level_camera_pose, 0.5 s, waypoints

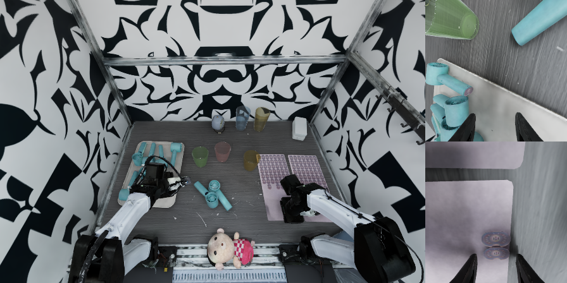R 326 868 270, 0 100 0, 2 0 -100, 41. L -180 801 401, 22 79 57, 19 54 -82, 44. Camera 887, 0 78 62, 100 0 0
R581717318500600500502500400041 L455700350522579557519554418044

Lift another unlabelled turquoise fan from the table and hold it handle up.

L467702348533588533475542413044
